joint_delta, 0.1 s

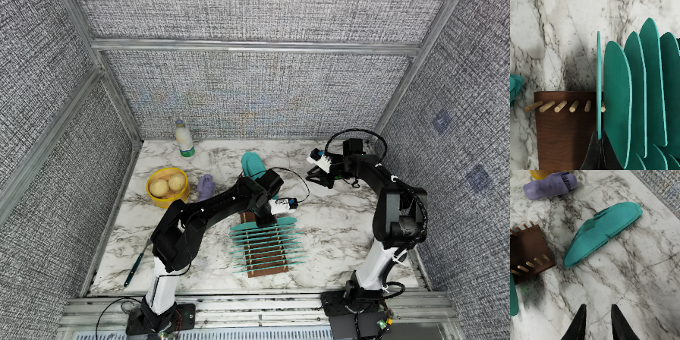R joints -7 105 77 -39 -48 -60, 418 -227 138, 34 70 -63, 90 -45 -1, 24. L joints -49 118 93 -48 12 36, 277 -61 75, 4 -35 -94, -100 -6 -1, 2. Camera -123 50 896, 61 -7 -79, -8 -100 3

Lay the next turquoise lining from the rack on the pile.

R500500500500500500501 L506502596394505506498
